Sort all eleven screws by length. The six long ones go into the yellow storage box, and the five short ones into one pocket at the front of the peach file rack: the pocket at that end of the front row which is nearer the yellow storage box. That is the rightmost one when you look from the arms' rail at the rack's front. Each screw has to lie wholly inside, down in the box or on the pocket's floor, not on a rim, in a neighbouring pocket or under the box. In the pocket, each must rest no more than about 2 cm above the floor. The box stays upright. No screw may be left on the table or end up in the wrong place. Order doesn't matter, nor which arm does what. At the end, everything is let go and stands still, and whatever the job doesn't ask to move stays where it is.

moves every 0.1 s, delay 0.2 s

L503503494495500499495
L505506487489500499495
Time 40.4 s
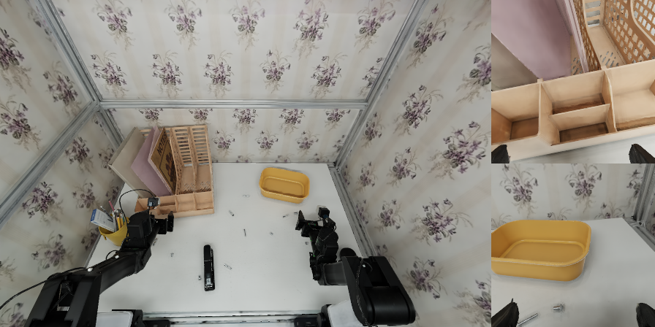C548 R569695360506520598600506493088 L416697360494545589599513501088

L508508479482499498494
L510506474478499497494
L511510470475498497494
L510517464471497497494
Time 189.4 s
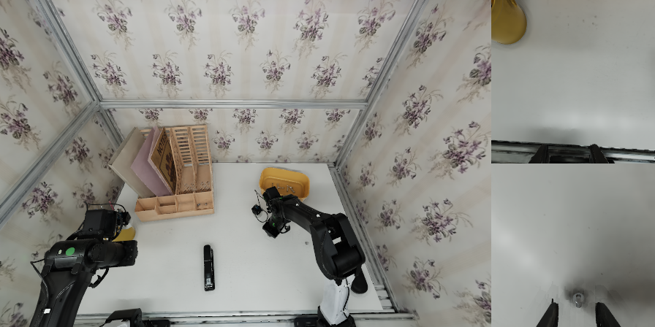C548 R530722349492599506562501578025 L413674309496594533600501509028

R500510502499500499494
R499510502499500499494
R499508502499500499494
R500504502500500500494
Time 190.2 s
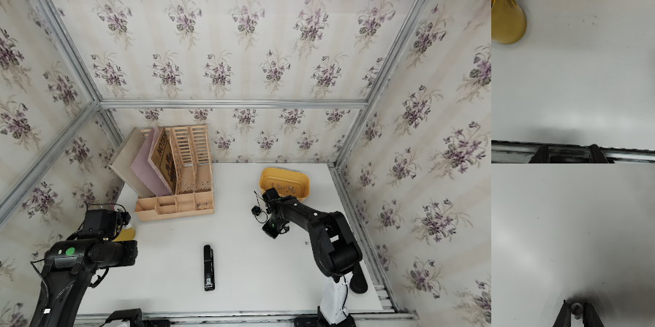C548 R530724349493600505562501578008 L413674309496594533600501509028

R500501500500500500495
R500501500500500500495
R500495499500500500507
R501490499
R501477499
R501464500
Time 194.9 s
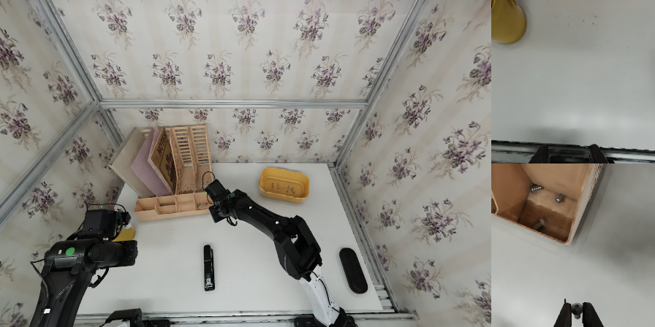C548 R473705364475589539586502551007 L413674309496594533600501509028

R464509528507513510500
R469513530506512509500
R478512524505509507500
R483512520504508506500
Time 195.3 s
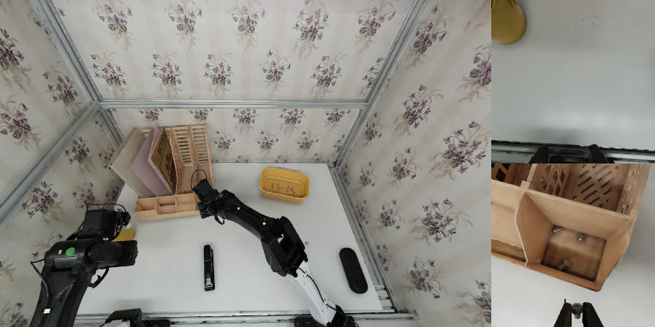C548 R461706370472584546590507543007 L413674309496594533600501509028

R487511518504506505500
R486510519504506505500
R488511517504505504500
R491511514503504503500
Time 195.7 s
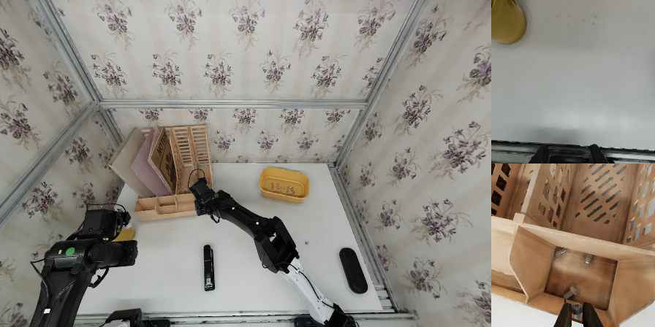C548 R456710375471582549592510538007 L413674309496594533600501509028

R493510512503504503500
R493508512503503503500
R492508512503503503500
R492508513503503502500
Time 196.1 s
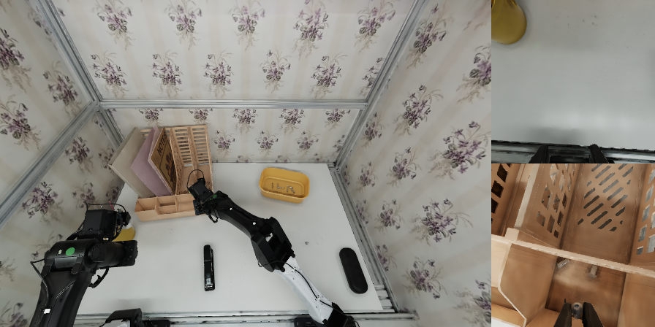C548 R454713377470581550592511537007 L413674309496594533600501509028

R494508512503503502500
R497508509502503501514
R500507506501503501506
R500505506502503501500
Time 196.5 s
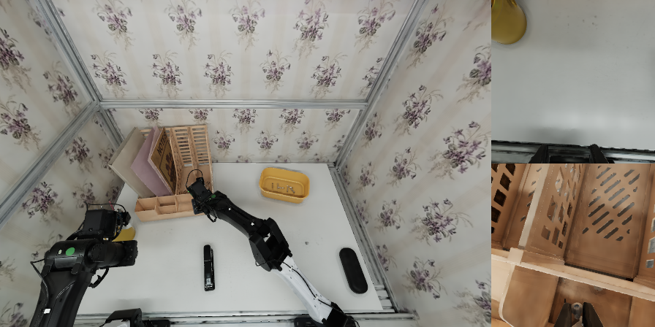C548 R452714379469580551592512537009 L413674309496594533600501509028

R500505506502503501500
R500505506502503501500
R500506505501503501500
R500506504
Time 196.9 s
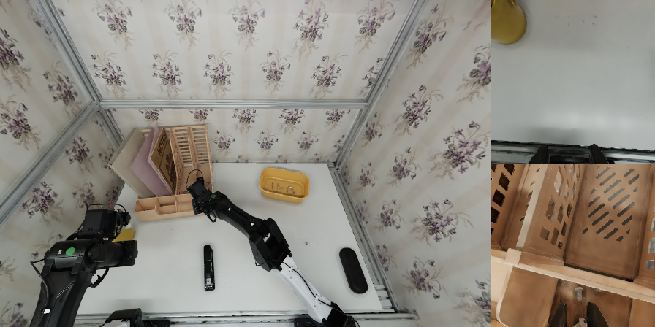C548 R452714380469580551592512537013 L413674309496594533600501509028

R500505502
hold
R499496502
R499496501
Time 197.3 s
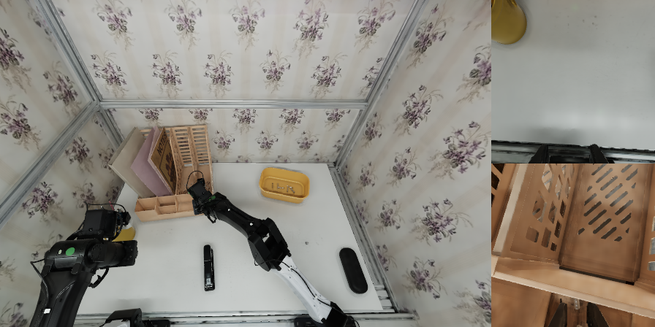C548 R452717380470580552593512535013 L413674309496594533600501509028

R499496501
R499497500
R500498500
hold
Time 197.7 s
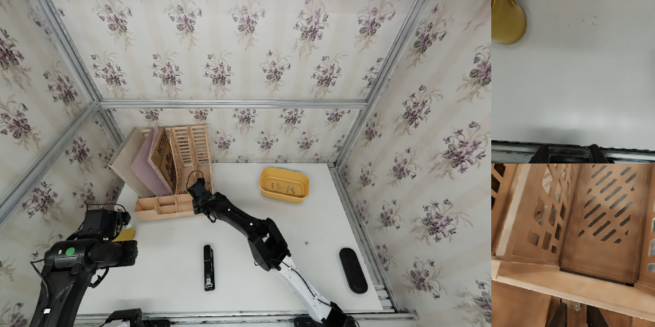C548 R452716381470579553593512535013 L413674309496594533600501509028

hold
R503494495
R505488490
R511480482498502500500
R514469475496504501500
R520465470493508502500
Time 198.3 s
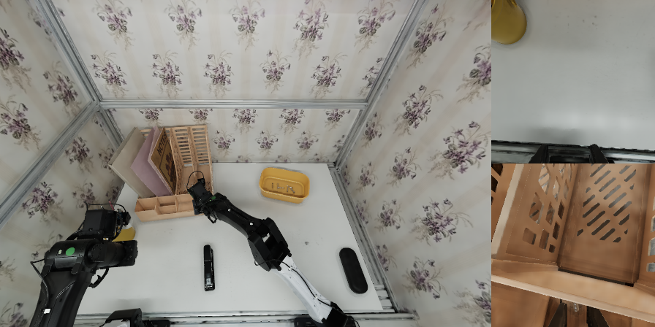C548 R453717380470580553593512534013 L413674309496594533600501509028

R523463468492512503500
R529469467490514504515
R534476467489516504515
R539485469488517503508
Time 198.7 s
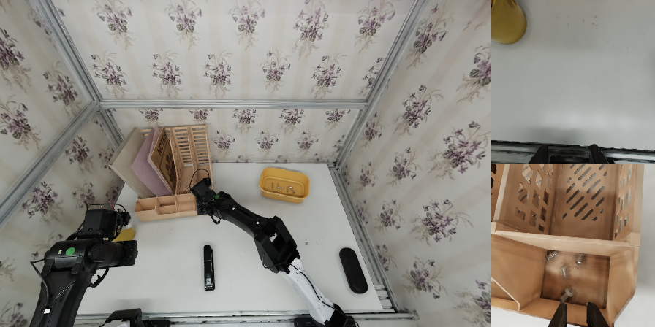C548 R460710374474582550596515525017 L413674309496594533600501509028

R542490473489517503500
R544494477489517503500
R547496480489517503500
R547495482490517503500
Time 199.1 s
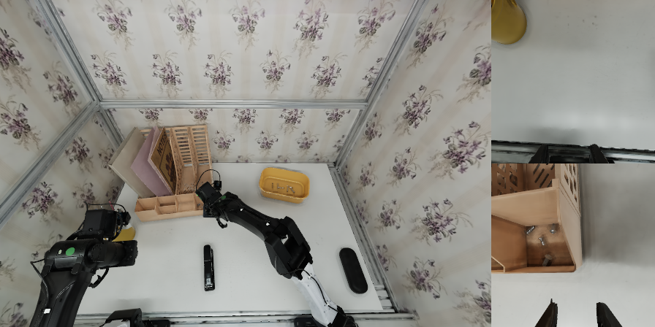C548 R470707366480587545598519508028 L413674309496594533600501509028

R545496481490516503500
R544496479490516503500
R543497478490516503500
R544497477491516503500
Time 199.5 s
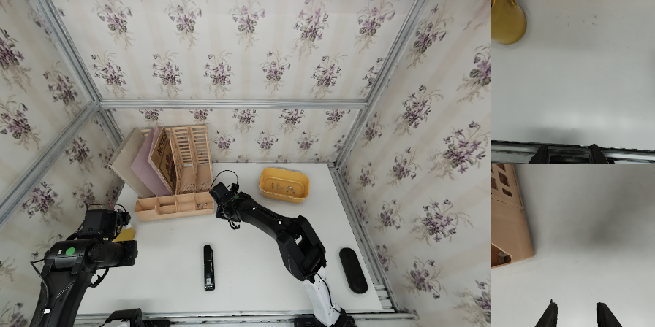C548 R485708363486590541597520488028 L413674309496594533600501509028

R545498477491516503500
R545498477491516502500
R544498478491517502500
R544500477491517501500
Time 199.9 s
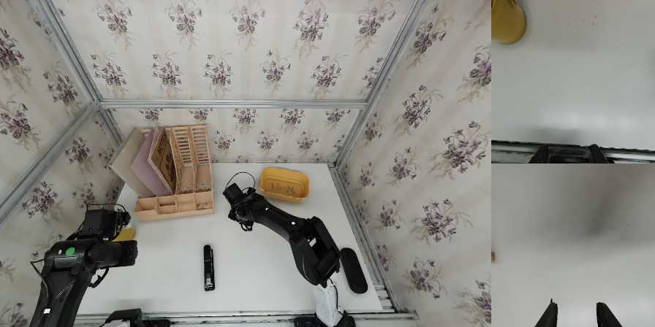C548 R499709359491593536593520470028 L413674309496594533600501509028

R545501475490517501500
R545502475490516500500
R545502475491516500500
R545502474491516499500
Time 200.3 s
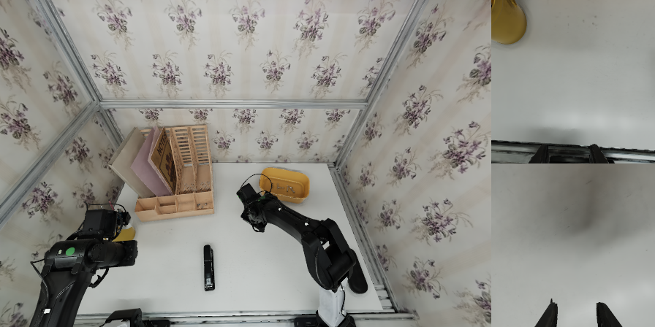C548 R512709356497595530586518452028 L413674309496594533600501509028

R545503473491516499500
R545502474492517499500
R545503474492517499500
R544504473492517498500
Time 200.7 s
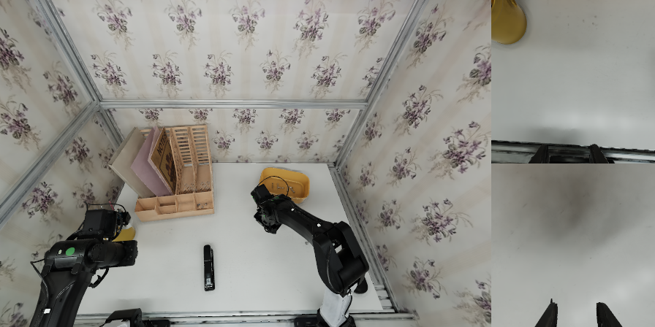C548 R526711353502597525576515436028 L413674309496594533600501509028

R544504473492517498500
R545505473492516497500
R546504473492516496500
R545504473493516496500
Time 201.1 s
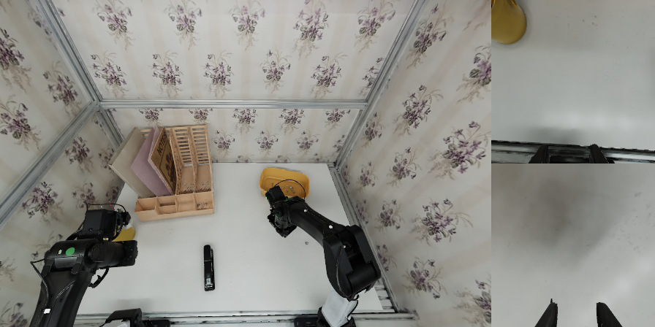C548 R540712349507598520562511423028 L413674309496594533600501509028

R543504473493516495500
R532502476494511496500
R528502477494510496500
R525503478495508496500
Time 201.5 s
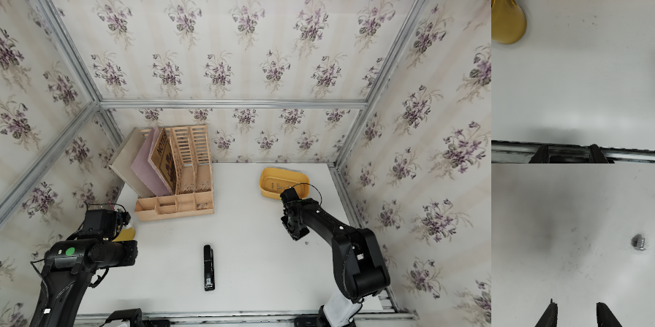C548 R553714346512598514548507412028 L413674309496594533600501509028

R524503478495508496500
R523503479495507496500
R516500482496505497500
R512502483496503497500
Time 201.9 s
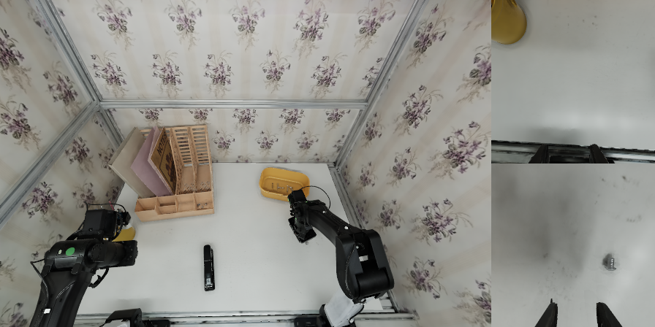C548 R560716343515598510539504408028 L413674309496594533600501509028

R510503484497502497500
R510504484497502497500
R511505485497502497500
R510505487497503498500
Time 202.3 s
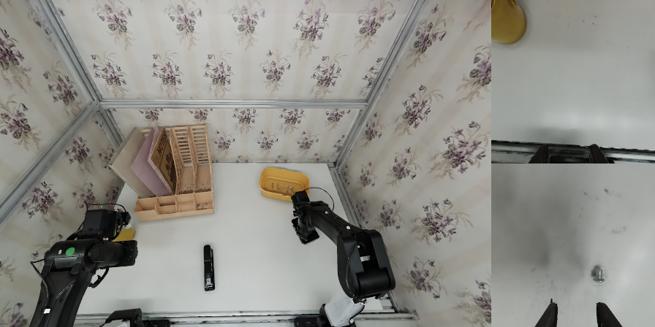C548 R563717342516598508536502407028 L413674309496594533600501509028

R510505487497502498500
R508504487497502498500
R506503486496501498500
R504502486496500498500
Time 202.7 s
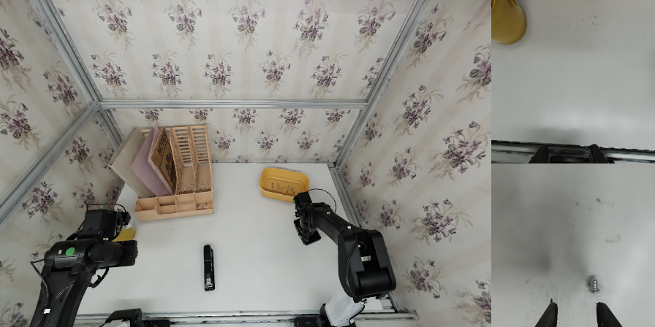C548 R565718342517598508533502406028 L413674309496594533600501509028

R503502486496500498500
R503502486496500498500
R503502486496500498500
R503501488497500498500
R502499491
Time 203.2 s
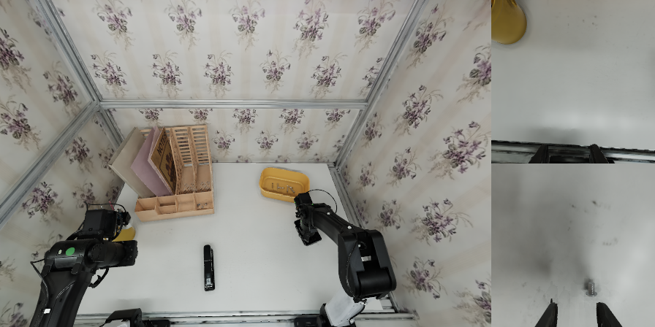C548 R566719341517598508533502406028 L413674309496594533600501509028

R501498494
R501497497
R500499498
hold
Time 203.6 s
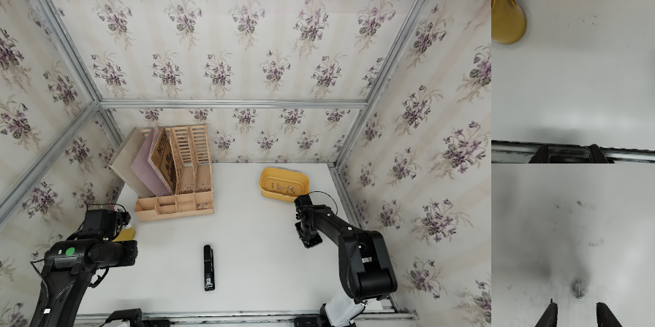C548 R567719339519598506533499405028 L413674309496594533600501509028

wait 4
R501505501
R502511501
R502513502
R501514505
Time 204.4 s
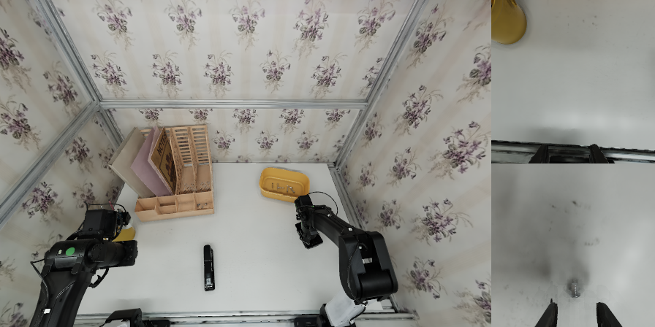C548 R567720338519598505532499405028 L413674309496594533600501509028

R501513506
R501513505
R501511504500499500495
R500508504500499500495
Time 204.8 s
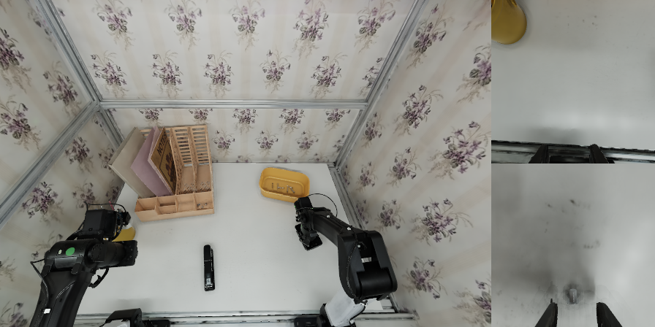C548 R567722338519598506532499405028 L413674309496594533600501509028

R500507504499499500494
R500507503499499500494
R500507503499499500494
R500506503499499500494
